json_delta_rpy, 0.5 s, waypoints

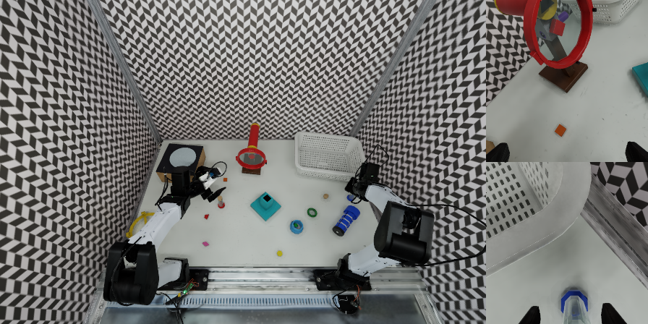R 355 -456 74, 46 -35 -82, -61 -79 -1, 49. L 347 180 172, 65 -64 -42, -76 -55 -35, 93. Camera -118 68 881, 62 0 -79, 0 -100 0

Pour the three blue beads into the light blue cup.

{"right": {"position": {"x": -7.3, "y": 1.1, "z": -8.6}, "rotation": {"roll": 0.3, "pitch": 1.1, "yaw": -0.6}, "grip": 0.08}, "left": {"position": {"x": -0.2, "y": 0.1, "z": -0.2}}}
